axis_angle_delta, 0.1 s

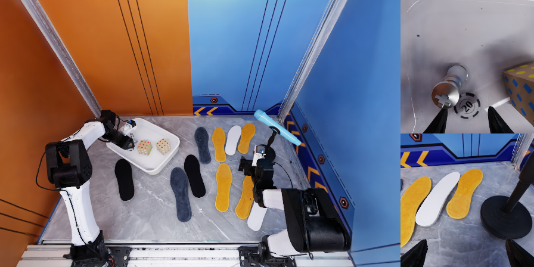R 381 -313 81, 91 -8 -41, -9 -100 -1, 92. L 503 329 42, 30 -20 -93, -53 -85 2, 52. Camera -61 -64 788, 65 0 -76, 0 -100 -1

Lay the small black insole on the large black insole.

right position: 0.0 0.0 0.0
left position: -0.1 -0.1 5.8; rotation: 0.28 -0.96 -0.03 0.5; gripper: 5.2
